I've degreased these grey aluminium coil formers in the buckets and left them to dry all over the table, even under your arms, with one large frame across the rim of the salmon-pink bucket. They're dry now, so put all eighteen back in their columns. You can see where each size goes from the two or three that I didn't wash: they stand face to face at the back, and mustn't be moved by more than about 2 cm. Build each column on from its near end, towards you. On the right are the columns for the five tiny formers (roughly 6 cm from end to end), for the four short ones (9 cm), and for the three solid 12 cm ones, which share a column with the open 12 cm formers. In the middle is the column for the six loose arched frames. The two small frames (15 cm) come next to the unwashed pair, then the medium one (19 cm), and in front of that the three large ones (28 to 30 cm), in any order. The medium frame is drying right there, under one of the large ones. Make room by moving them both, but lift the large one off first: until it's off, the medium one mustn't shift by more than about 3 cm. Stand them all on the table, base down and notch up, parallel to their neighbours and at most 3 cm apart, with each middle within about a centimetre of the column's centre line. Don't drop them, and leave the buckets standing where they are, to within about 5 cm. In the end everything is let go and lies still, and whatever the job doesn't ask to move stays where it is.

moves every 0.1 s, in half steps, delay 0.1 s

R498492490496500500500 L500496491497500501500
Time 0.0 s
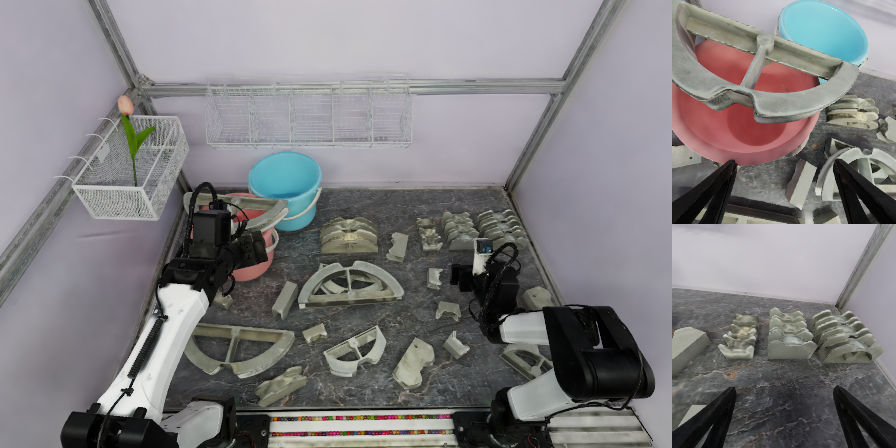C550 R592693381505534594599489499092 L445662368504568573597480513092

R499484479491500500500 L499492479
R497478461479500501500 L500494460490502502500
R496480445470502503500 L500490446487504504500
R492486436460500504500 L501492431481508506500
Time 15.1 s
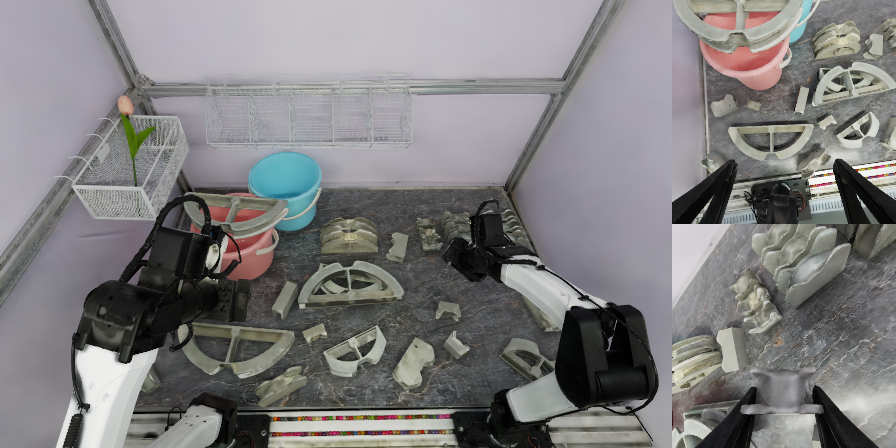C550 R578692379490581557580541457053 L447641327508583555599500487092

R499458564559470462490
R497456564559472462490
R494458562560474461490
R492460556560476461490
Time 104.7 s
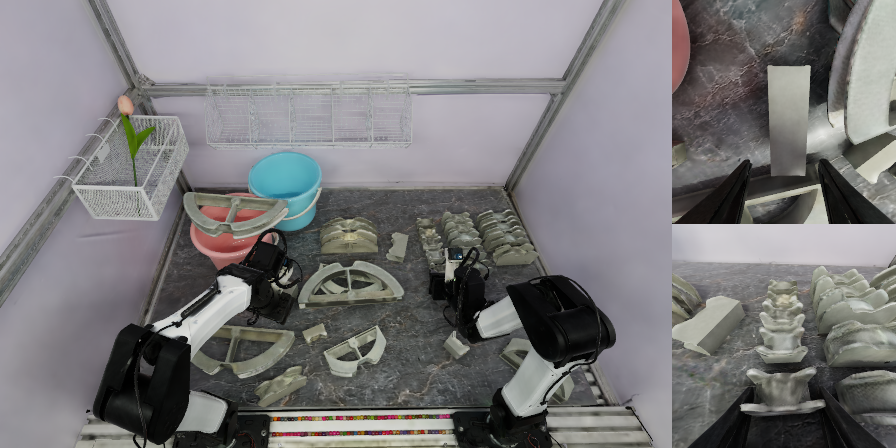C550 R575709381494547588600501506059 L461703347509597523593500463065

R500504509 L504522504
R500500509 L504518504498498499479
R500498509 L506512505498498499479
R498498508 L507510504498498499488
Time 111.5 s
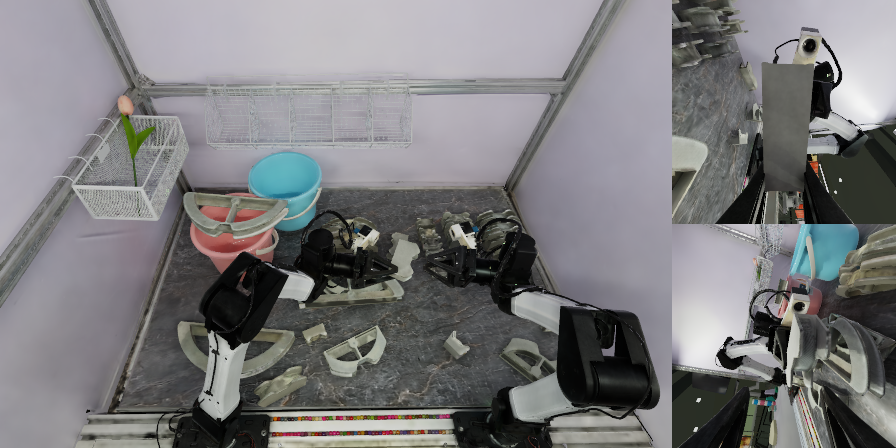C550 R551667360402504520509597525067 L536673357599498484496401486030

R495516484493496501500 L498476495519502489490
R495514484493496501500 L498474495521502490490
R497508487 L499476497519502489490
R497502492 L499478497518502491490
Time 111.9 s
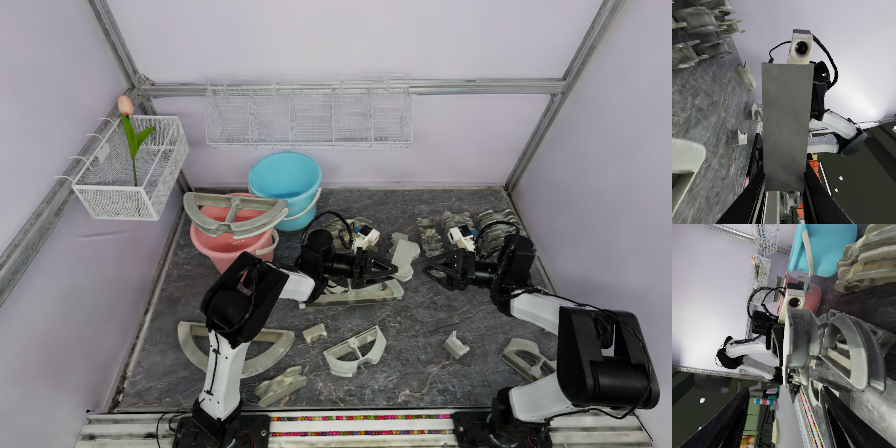C550 R551669358402504519508597522067 L536673356599497483495401484030

R498500495 L498482499514500494490
R500498496 L500488500509500496490
R500496496 L499492502
R499496497 L501494503
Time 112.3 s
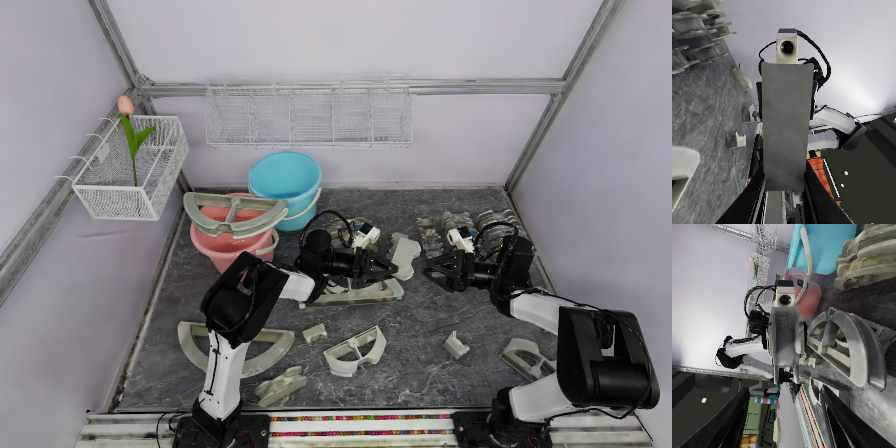C550 R551669358402504518508597521067 L535671356598495482491403478030

L501496503
hold
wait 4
R487498512501498498500
R473498522503496495500
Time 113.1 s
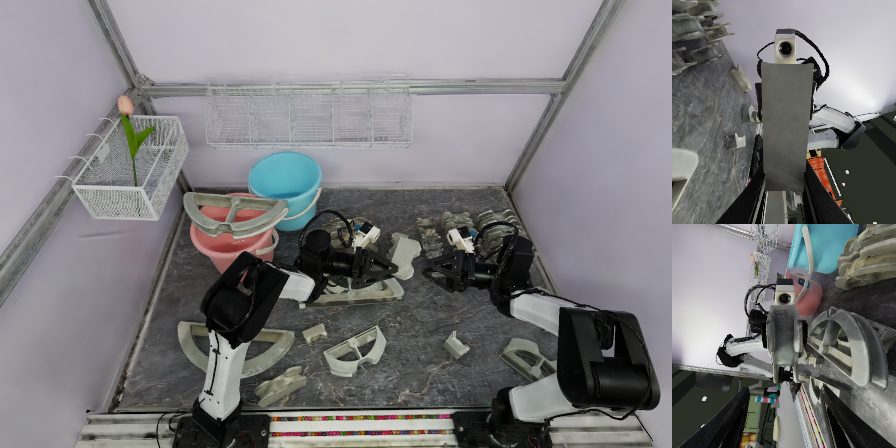C550 R550669357402504518508597521067 L535670356598495482491403477030

R462496526
R463498533504502497500
R470504530501506498500
R476504530500510500500
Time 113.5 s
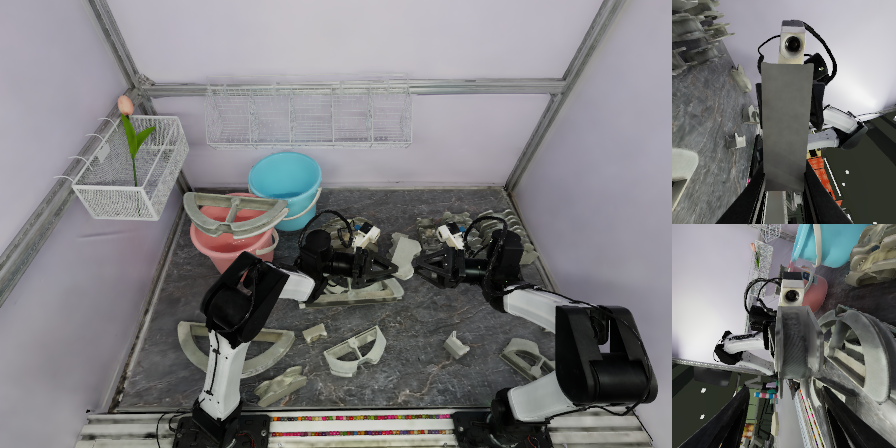C550 R544667358401505513508597524067 L535670356598495482491403477030

R483502525500510500500
R486506520497508501500
R488514514494506499500
R488520510492504498500
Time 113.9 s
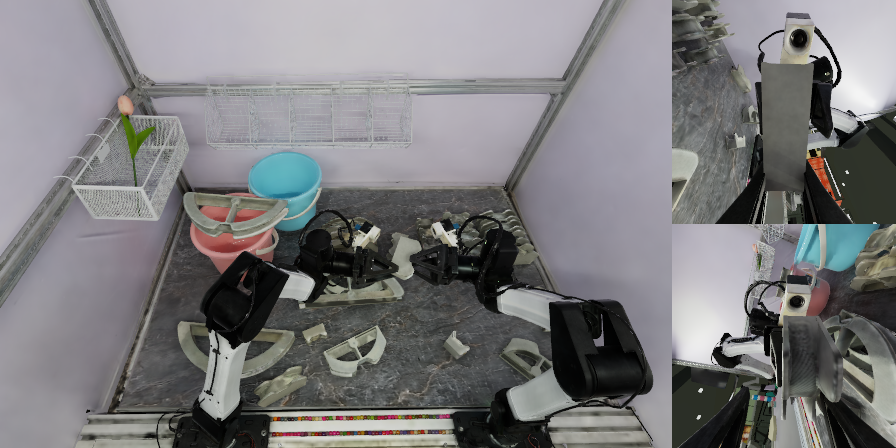C550 R541666359401504513508596526067 L535670356598495482491403477030

R487522507492504498500
R489522508492504498500
R493522510491504500476
R498518513492506498476
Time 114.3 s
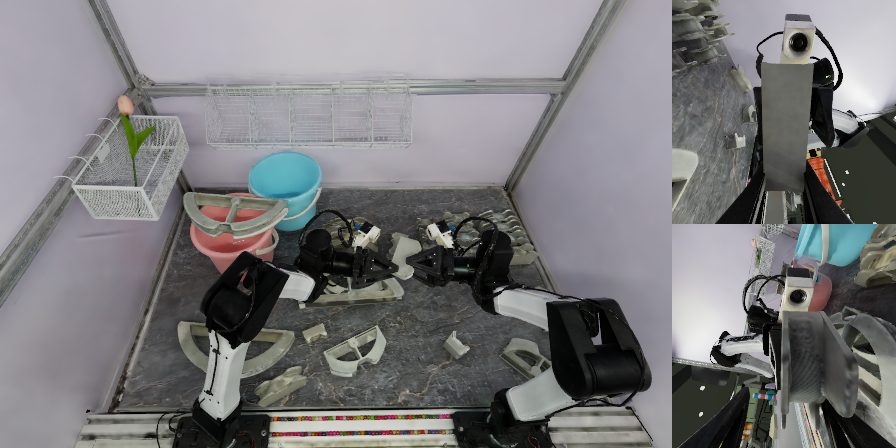C550 R539667358401504511507596526062 L535670356598495482491403477030

R500516513494506499487
R501508512496506498500
R501508512496506498500
R501508512
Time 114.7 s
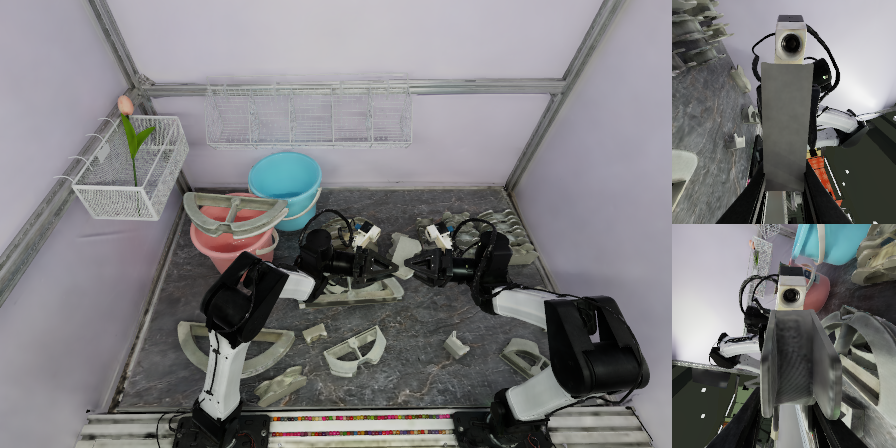C550 R539668359401505512508597524044 L536670356598495481491403477030

R500508509
R499506506
R501504503
hold
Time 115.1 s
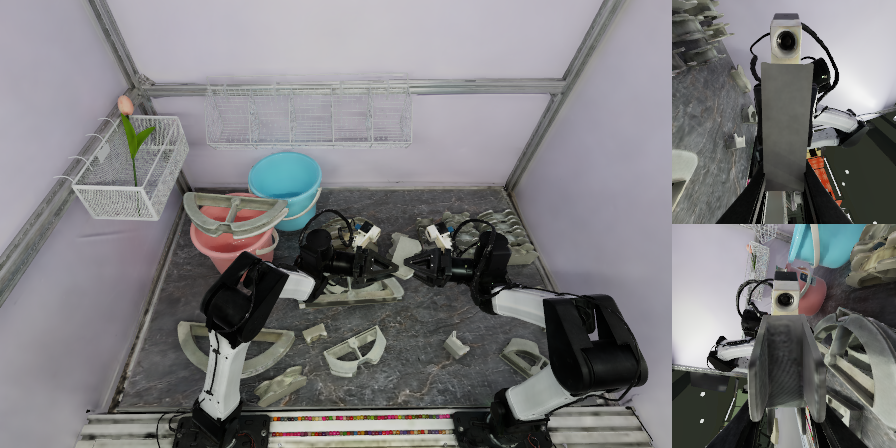C550 R539669360401506514509597522044 L536670356598495481491403477030

hold
hold
hold
R499496502502500501460
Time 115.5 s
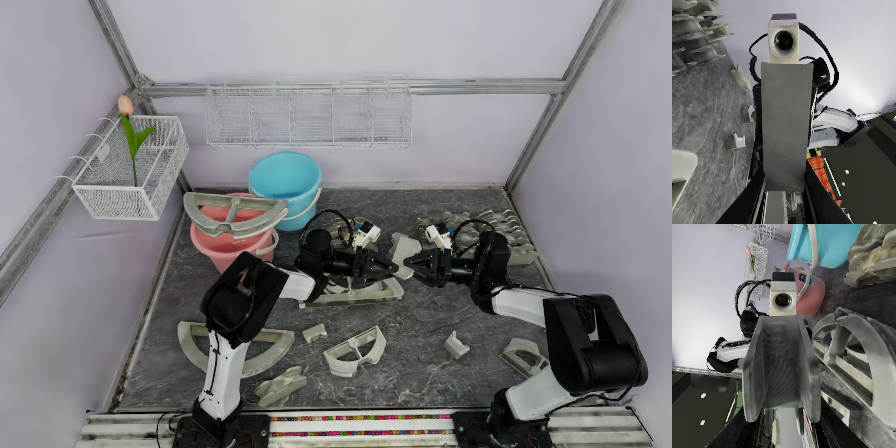C550 R539670360401506515509597521044 L536670356598495481491403477030

R499496502502498501460
R499492502504498502470
R499488502506498501470
R500484500510498503470 L498502499500500500527
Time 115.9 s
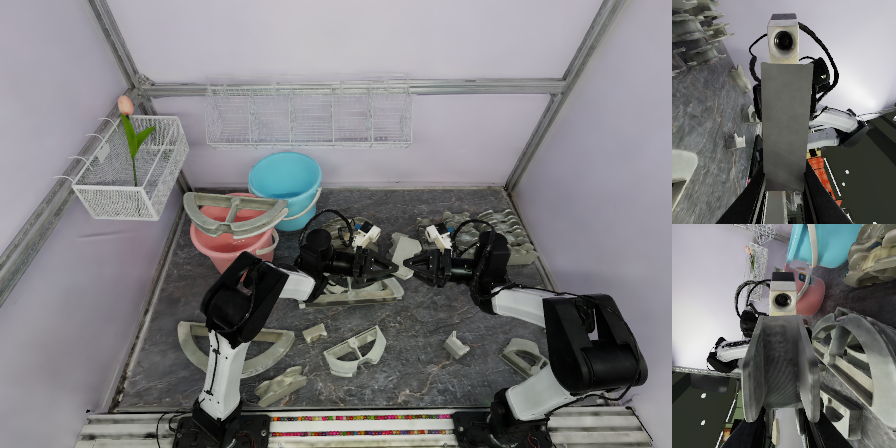C550 R539670360401506514509597521030 L536670356598495482491403477030

R500480500513498502490 L498502499500500500527
R500480500513498502490 L498502499500500500524
R500478500513498502490 L500506500
R503478499513498502490 L486508502
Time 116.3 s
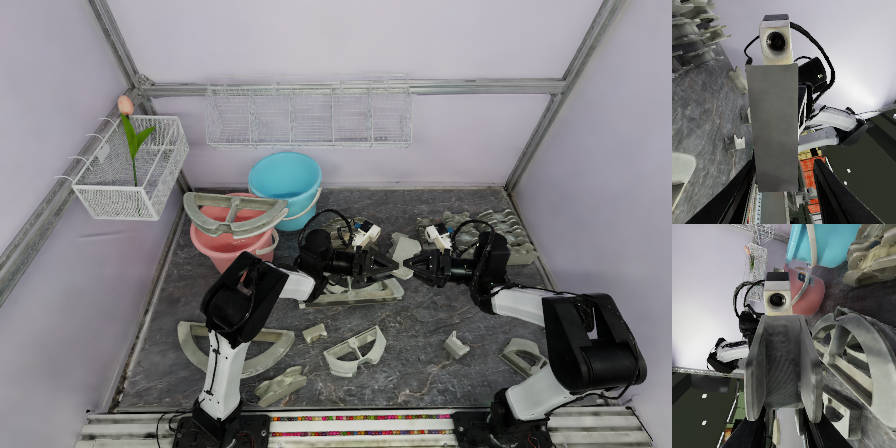C550 R539670360401506514509597521030 L535669356598494481489404475055

R503478499513498502490 L471508504
R519480498511498501490 L449508504497498501500
R532482498506500501490 L429506507500494500500
R541486507497506496490 L445508511503484499500
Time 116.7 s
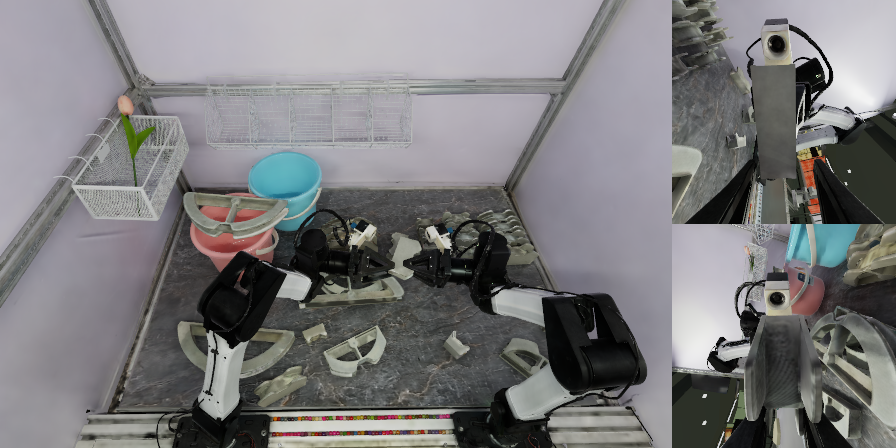C550 R539670360401506515509598520030 L531669357598494483490404475056

R545488513490514493490 L472508511504476500500
R538488521483520489490 L511516510505470503509
R535494529478526487490 L536524513506462505509
R533502532471530486490 L552532508504464509514
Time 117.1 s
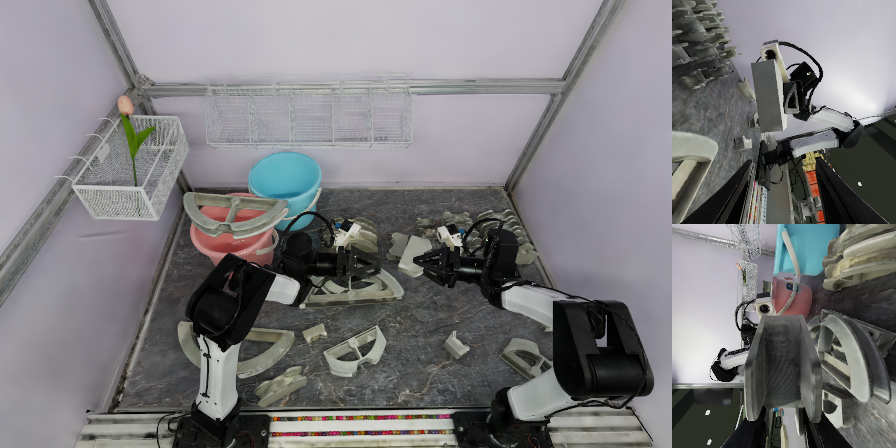C550 R546672363403512522514599508030 L527669358600494493492405470062

R532506534468532484490 L553540502503468513509
R534502530469534482490 L553546497504468518515
R536496531470536479490 L552550495507468521511
R540494527471536477490 L554554487510468525511
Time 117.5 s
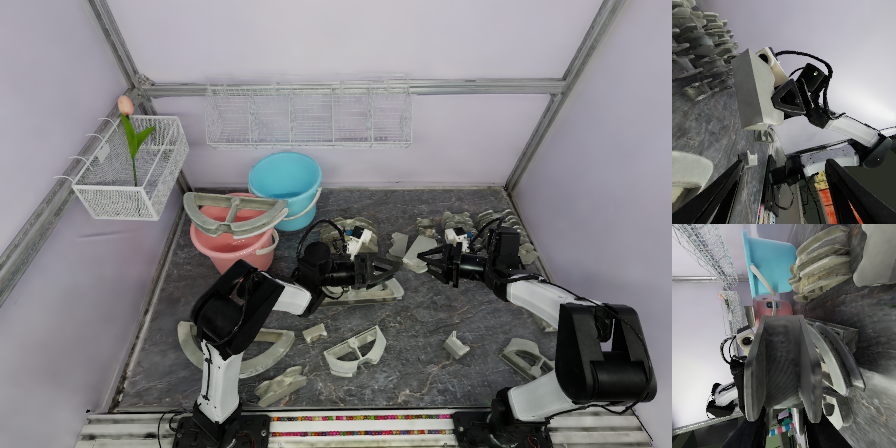C550 R550676368410526534522596486030 L537672356600497505499406465080

R543494521470536476490 L551560483513468529505
R547498514468536475490 L544566479514470534500
R548500506467536477490 L538570479517470538500
R550500498468536475490 L530572475520472541500
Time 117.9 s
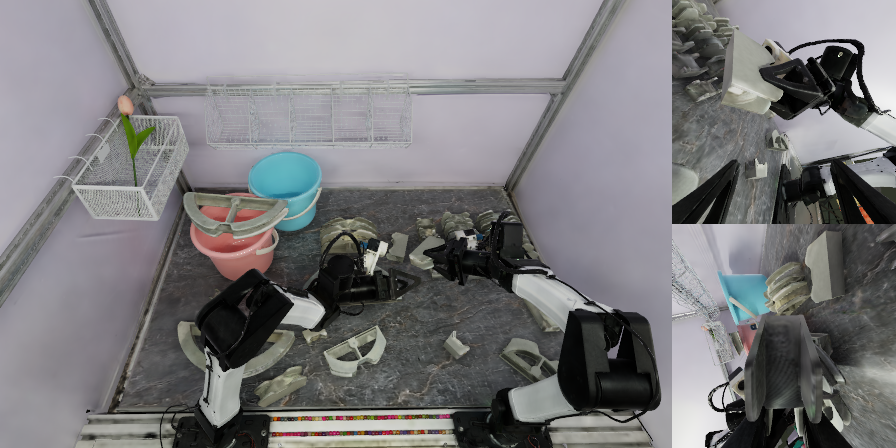C550 R556679371421544542531588464030 L547677351598506516513410458087

R552500495468534475490 L526574470523474543500
R555498489466534474490 L520576465526476547500
R558496487466534474490 L514576462527478549500
R560498479464532473490 L508574462529482550500
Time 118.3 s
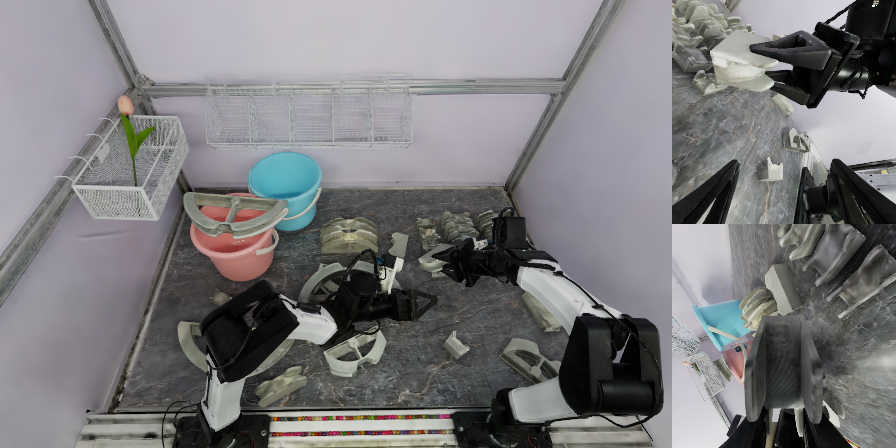C550 R563682370436563543535575443030 L553683344595519526531420449087

R562500475463532475490 L503570463531484549500
R563500469461532476490 L497566465531486549500
R564504467459532475490 L494562463531488549500
R564510465455532478490 L491556464534490548500
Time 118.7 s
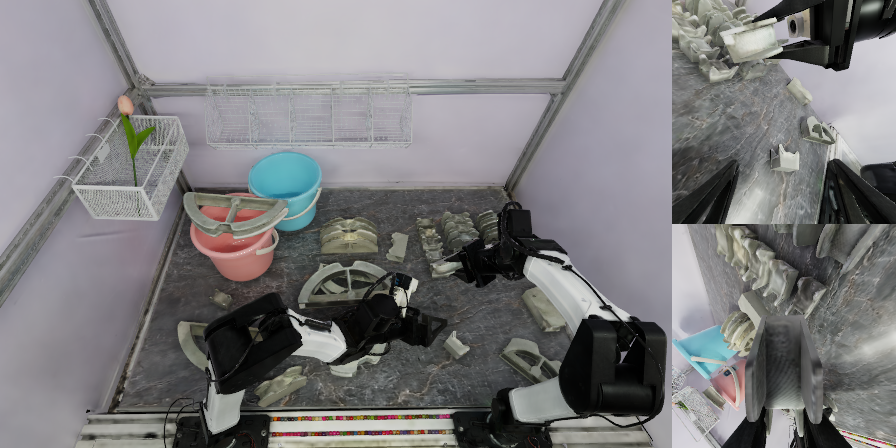C550 R571683368450577540534560428030 L556689336589531533545434440087

R565516463453532479490 L490548466535490547500
R565520463449532481490 L489544468537492547500
R563518464447532485490 L488538470539492547500
R562520471448532487490 L488532474539494547500
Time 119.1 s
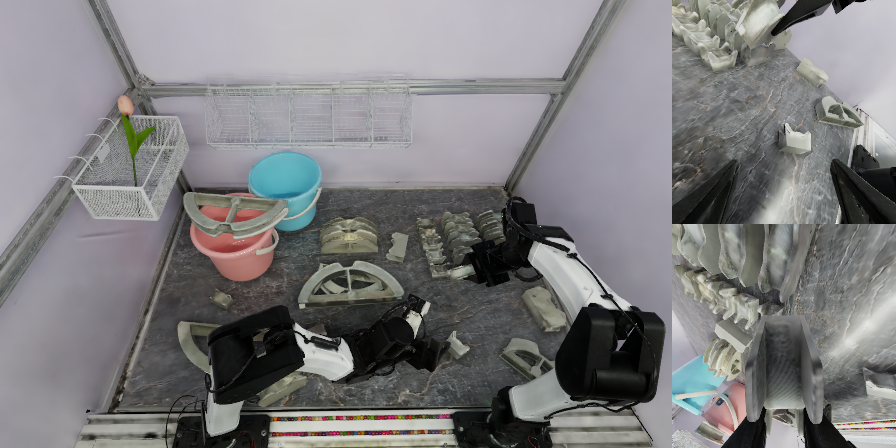C550 R581686364465590526527537411030 L557697327580543541558458431087

R562524471446532491490 L487530476540496545500
R563532473445534493490 L492530476540498545500
R564536476445534493490 L496534476541498547500
R545524473458524495490 L496532487530498538500
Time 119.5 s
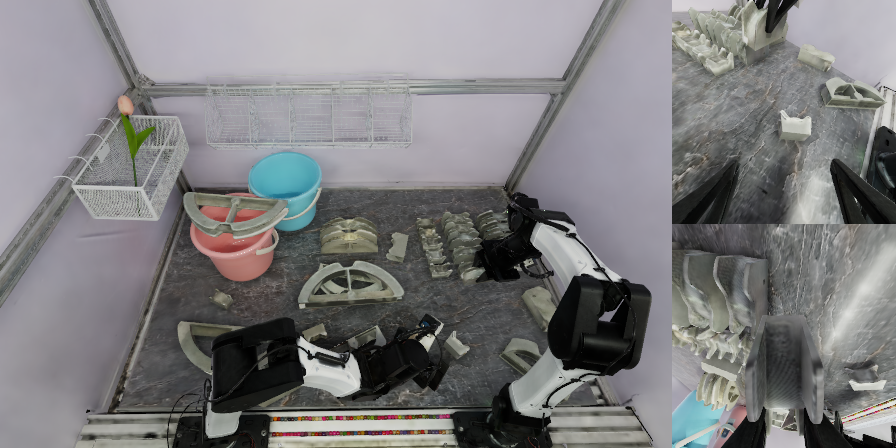C550 R591691365472596510515515402030 L558698321573548549562482424087

R527524482473516496490 L501540498522498531500
R512520490485510499490 L501552507515496528500
R509522500491508500490 L508556506512498526500
R508524506493506501490 L509550504509498522500
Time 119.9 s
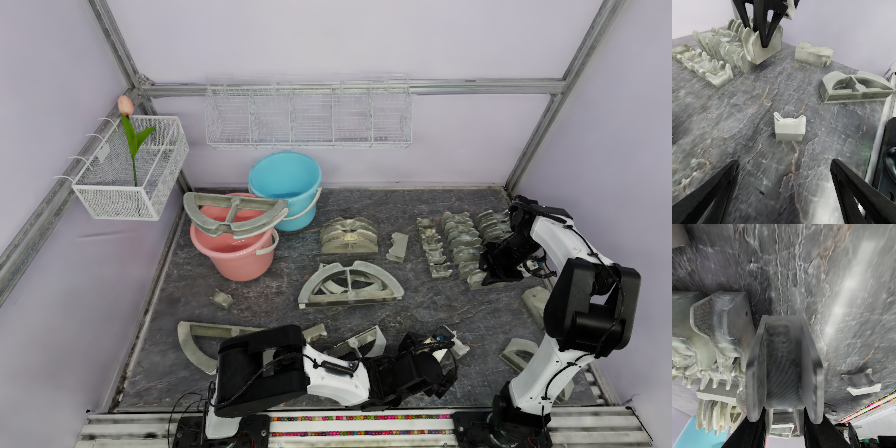C550 R595695365475597502508504400030 L560697319570547553562495422087

R507516504494506499490 L504544500506498519500
R505512498493506501490 L504542500502498514500
R504510493493506501490 L505542503501498512500
R503512490493504501490 L509544504499500511500
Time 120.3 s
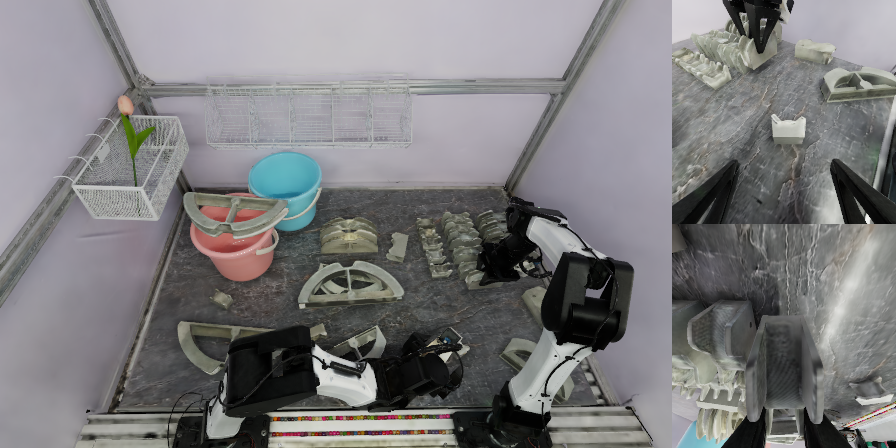C550 R596699367475597502508504400030 L562699319569548554562500422087

R501516489492504503490 L509544504499500511500
R500518487490504502490 L511542505498500508500
R500522482487504503490 L513540506496500507500
R497518479487504503490 L511538505496500507500
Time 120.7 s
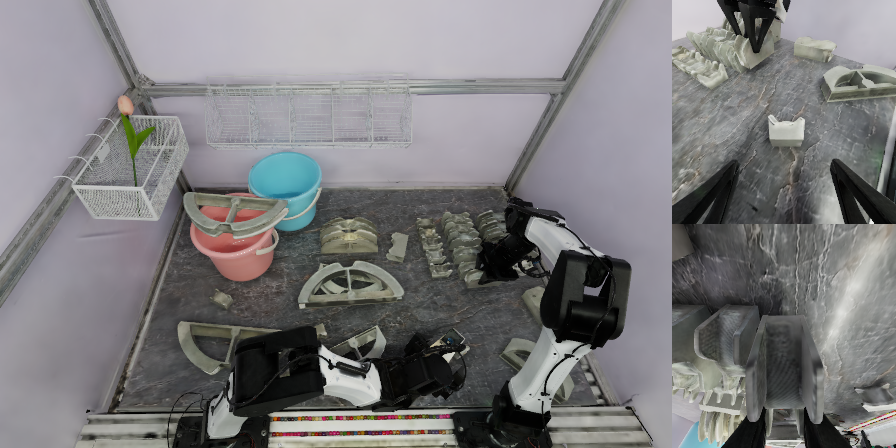C550 R596701369475597503507505400030 L564701319568549554562500422087

R498514477487504503490 L506534501496500507500
R497508474487504503490 L501534503498500508500
R496508471487504503490 L498534504498500508500
R496508471487504503490 L498534504498500508500
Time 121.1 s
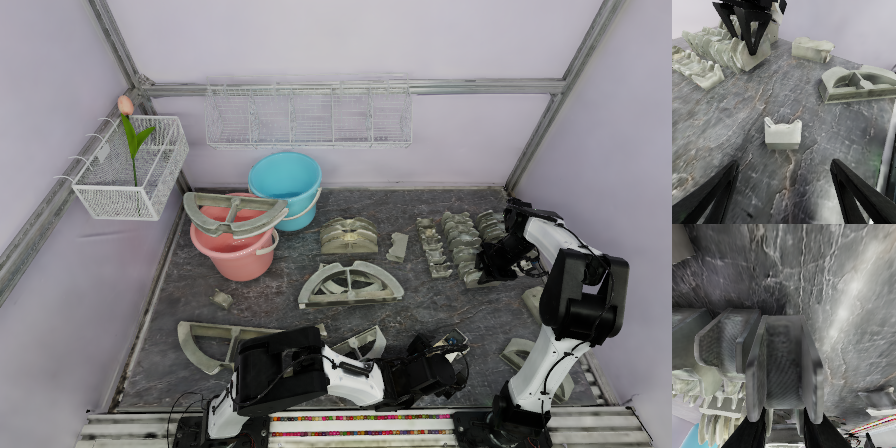C550 R596702370475597504507506400030 L566701319569549554562499421087

R496508471487504503490 L498534504498498508500
R497504474487504503490 L498532504498498508500
R498502481490502502490 L498520504
R498500486492502503490 L496508503
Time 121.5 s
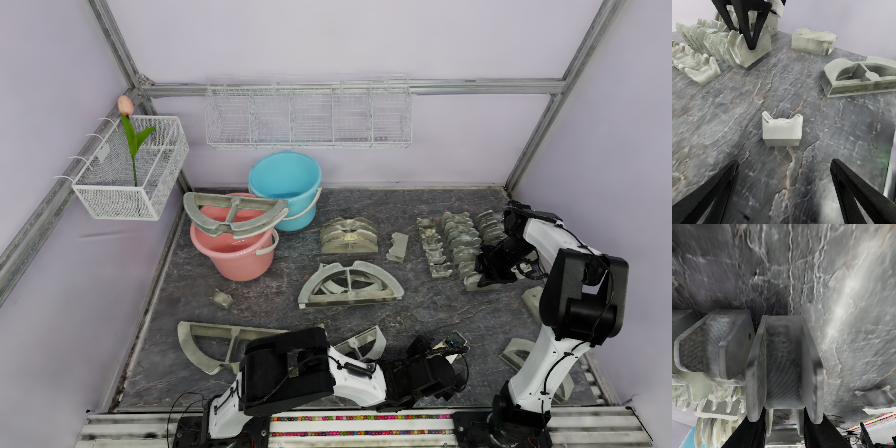C550 R596703368475597501507503400030 L566704319568550553561501421087

R500500491 L496502503
R500500496 L496502503
hold
hold
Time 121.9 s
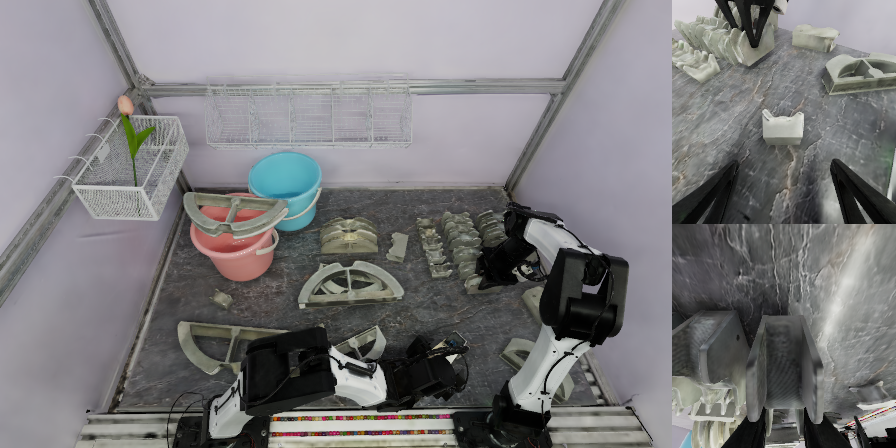C550 R596703366474597498506500400030 L566705319567551553562501421087

hold
R498498504
R498498504
R500498504
R500498504
R500498504
R500498504
R500498504
R498500508504500500490 L513502511500502496500
R494504513506498501490 L524506519499506493500
R495508515506498501490 L532514525499506493500
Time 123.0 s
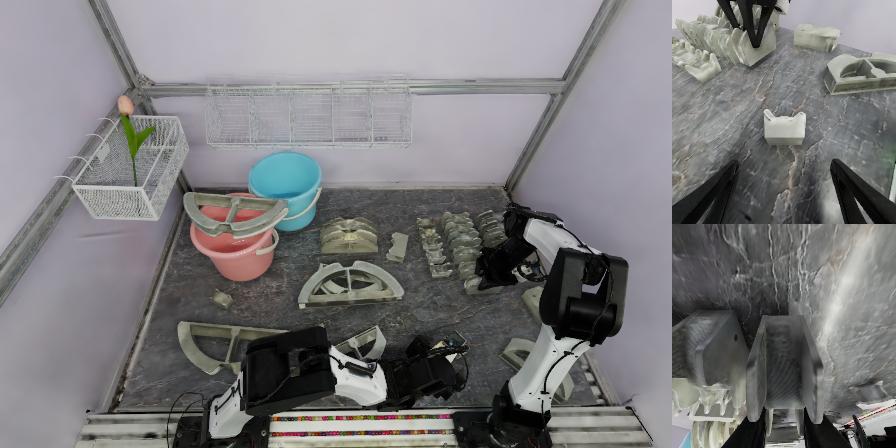C550 R596704366473596498506499400030 L566705321567551554562501422087

R496512513 L532522521500506496500
R499514511 L530522511501508498500
R500512509 L527516504500508500500
R499510506 L523512503501508498500
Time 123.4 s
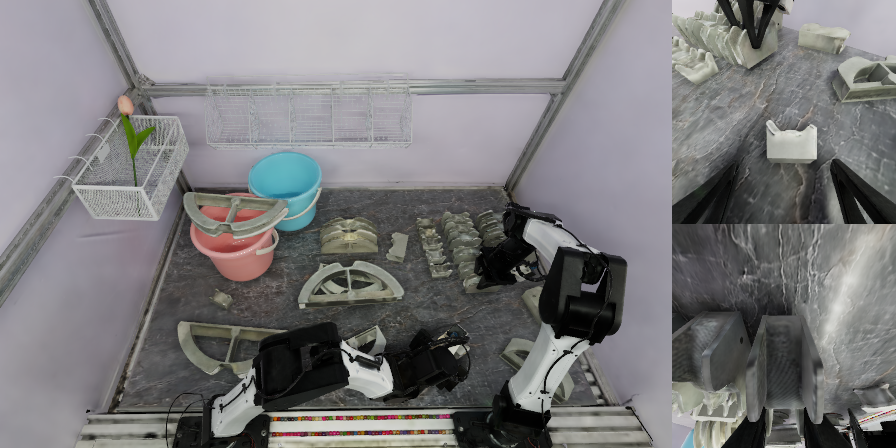C550 R596705368473596499506501400030 L569709325567551554563499422087

R498510504 L517508502501506498500
R499510502 L515512501
R500510500 L515514501
R499512497 L518514504
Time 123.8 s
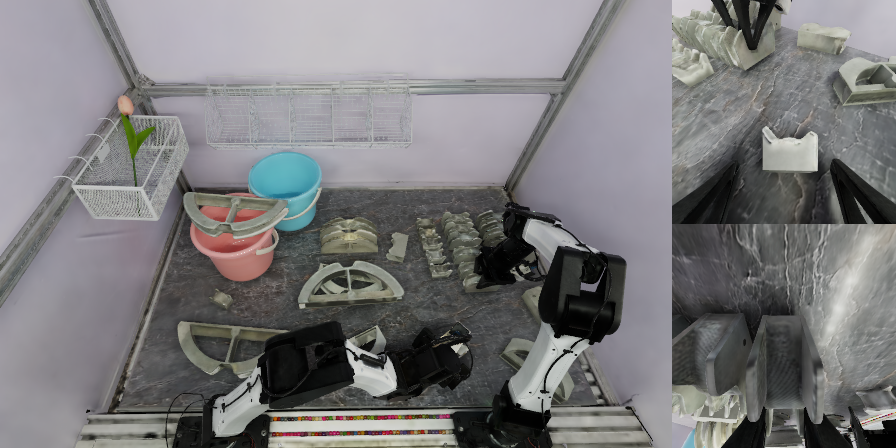C550 R596705368473596500506501400030 L571710326567551554563499422087

R499512497500500500490 L516512504500504500500
R497512496 L513510502500504500479
R498512495 L508506497500504500479
R498512495 L504508496500504500488
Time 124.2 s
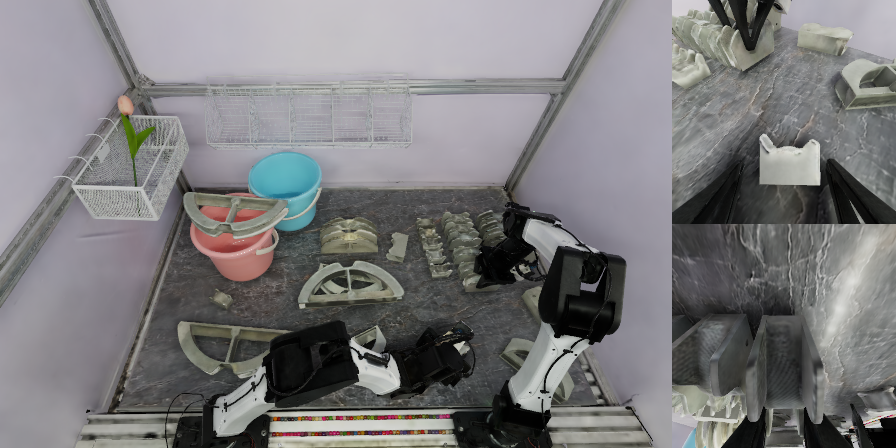C550 R596705369473596500506502400030 L573710327568550554563499422073

R498512495 L503510495
R498510495 L503510495
R499506497 L504508496
L504504496
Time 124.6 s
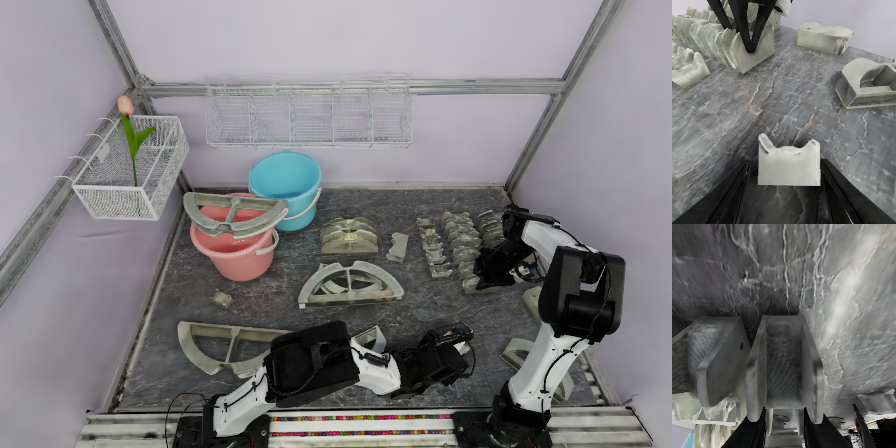C550 R596706368473596500506501400030 L573711327568551554563499422067

L504500497
L503498499
hold
hold
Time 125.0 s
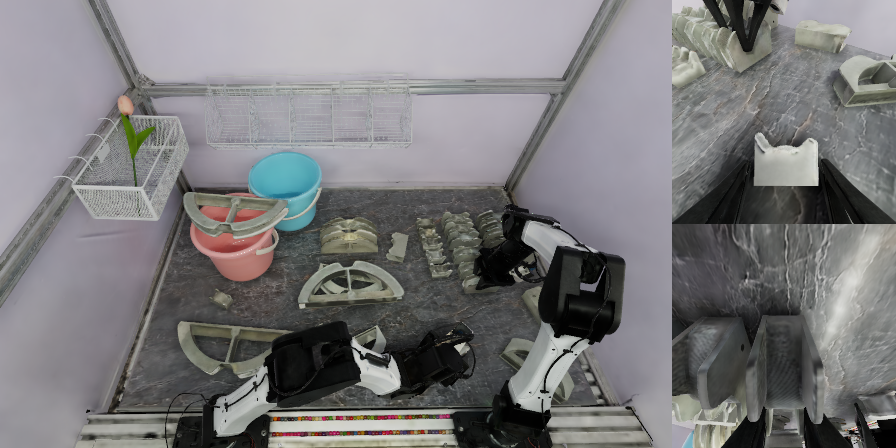C550 R596707368473596500506502400030 L574711327568551553562499421067

hold
hold
hold
R498502499498500499514 L498502499501500503460
R498502499498500499510 L498502499501500503460
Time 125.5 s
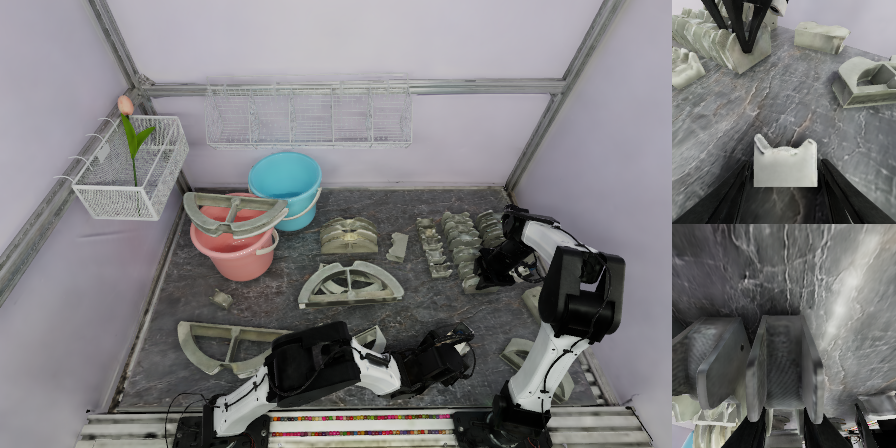C550 R596707368473596500506502400030 L574711327569550553561499421058

R501502498498500499508 L500496500500500500460
L502492501501500498460
R505488498 L504470502502500496460
R508474497 L505448503503500495490
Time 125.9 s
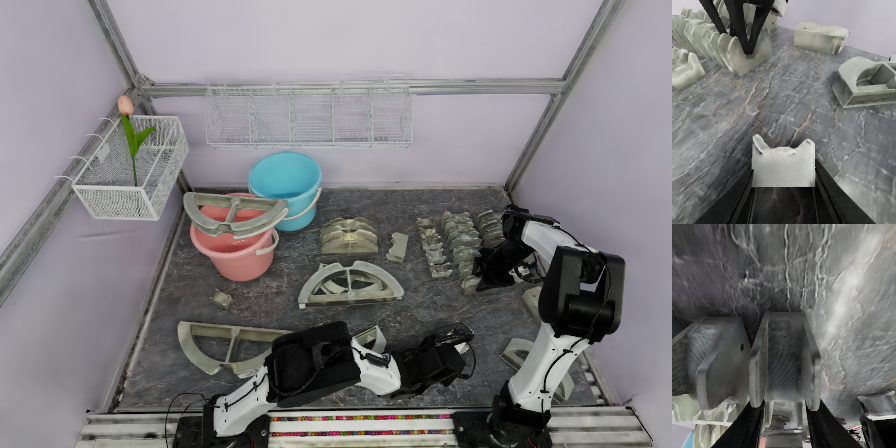C550 R595707368473596500506502400039 L574711327569550553561499421049

R505448494498496504500 L499422497501502494490
R503424490498492508500 L490398493498506495490
R484412479502480519500 L476390486491514491490
R467410463502472528500 L462390483487522485490
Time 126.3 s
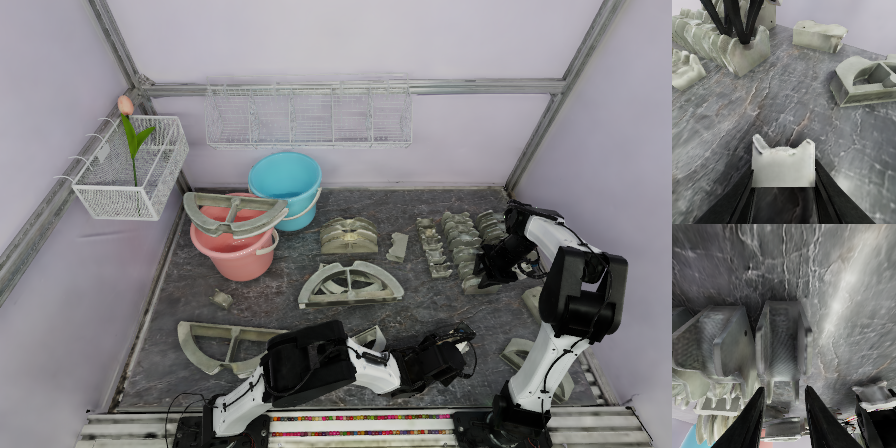C550 R595701368471596498507500400039 L573708326569552551560499420049

R465430462504474524500 L464422487488518487490
R454438468511470528510 L458446486483526489490
R447444476518468531510 L455454482479534489490
R437446475521466535514 L439446483471542486490
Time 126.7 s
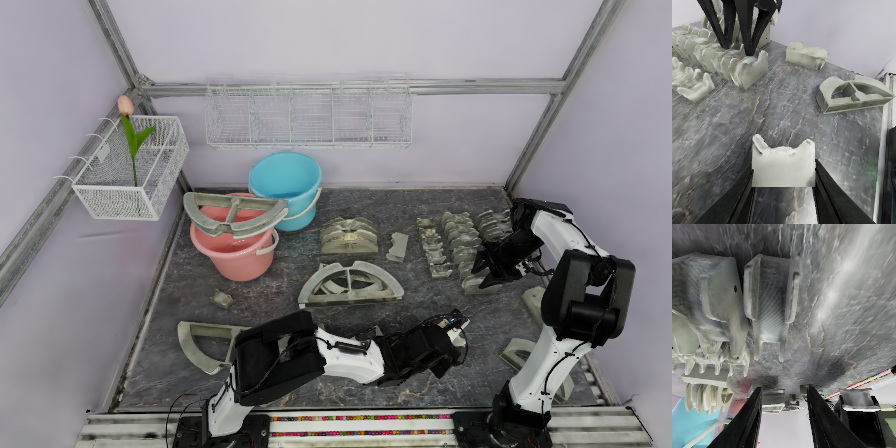C550 R591693364459591494518502402045 L567698325575552540552490415049

R434450467521466535509 L438426489470544479490
R427452459521464538514 L440410490471546472490
R424452455521464539509 L439412483472548470490
R426450456524464541506 L437420475472550470490
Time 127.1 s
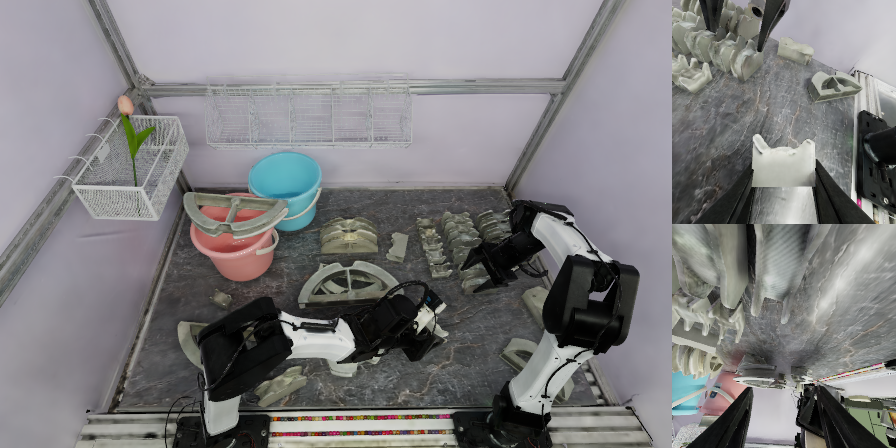C550 R582689360446584494531513406063 L556692329583551521538474411049

R427450454524466541500 L432422470475550470490
R429450453526468542500 L430422470478546469490
R429450453526470542500 L428420469482544469490
R433450455529472541500 L427418472485540468490
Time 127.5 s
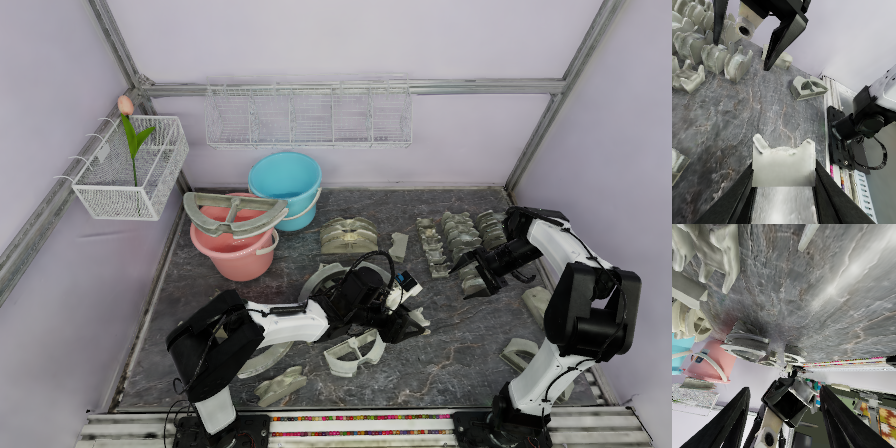C550 R572684354432573491541527413066 L546685331591542500520458412049

R436450454529474541500 L426418474487536469490
R435448456531476545500 L431428477489530472490
R437446457533478546500 L439438479492524476490
R437442462537482547500 L456452476496520482490
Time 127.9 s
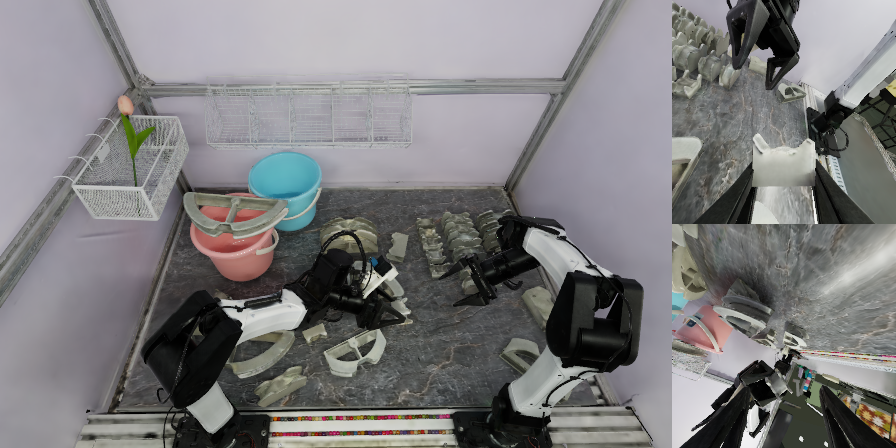C550 R565680348423563490544542421066 L536677333594532490507450413049

R439440465540484549500 L467462477497516487490
R440436468542486550500 L479468474500514491490
R442438469544488551500 L486472475502510492490
R443440467542492550500 L489474477502510492490
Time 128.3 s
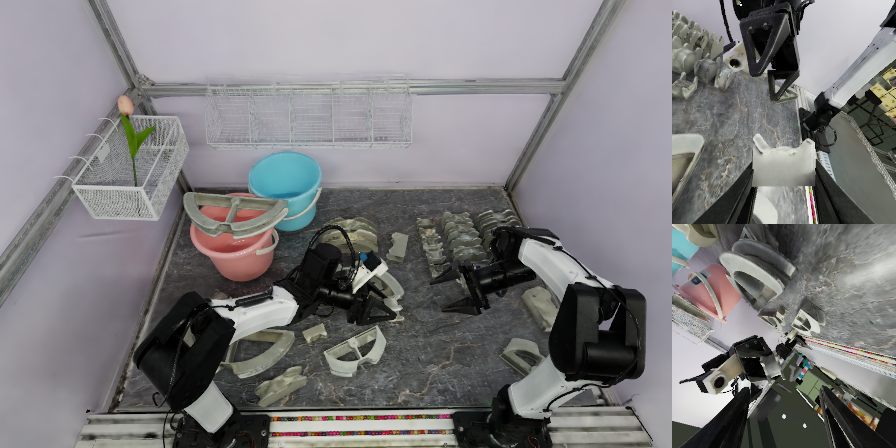C550 R555674341411545490539563433066 L531674333595526484501447415049

R445444468538496548500 L491474478502508492490
R455452478534498539500 L490474479501508494490
R460460487527500531500 L491474482503506495490
R464470496520500523500 L492478485503506495490
